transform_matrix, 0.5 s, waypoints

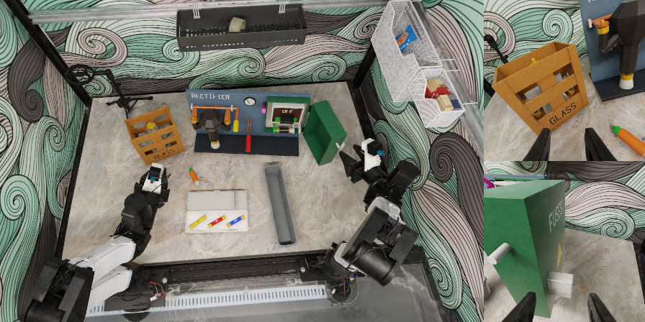R 325 -392 169, 90 39 -18, 39 -92 -1, 47. L 316 219 146, 97 -14 -17, -19 -94 -29, 34. Camera -103 -26 992, 46 -2 -89, -7 -100 -1
right matrix: 0.173 0.393 0.903 0.325 0.061 -0.920 0.388 -0.392 0.983 -0.012 -0.183 0.169; gripper: 0.047
left matrix: 0.122 -0.187 0.975 0.316 -0.312 -0.939 -0.141 0.219 0.942 -0.287 -0.173 0.146; gripper: 0.034

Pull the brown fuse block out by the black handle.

right matrix: 0.276 0.263 0.924 0.306 -0.003 -0.962 0.275 -0.402 0.961 -0.078 -0.264 0.163
left matrix: 0.064 -0.143 0.988 0.323 -0.588 -0.805 -0.079 0.157 0.806 -0.576 -0.136 0.149
